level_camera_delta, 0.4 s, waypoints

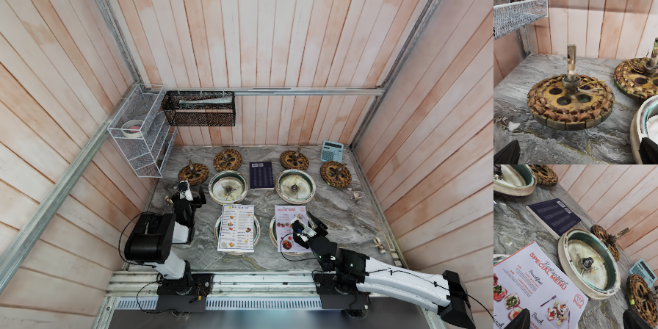R 210 760 338, -25 28 93, 71 -59 37, 71. L -276 800 511, -12 19 97, 99 -4 13, 90. Camera 907, -1 77 64, 100 2 0

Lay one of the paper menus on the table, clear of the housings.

R416500418501480451499
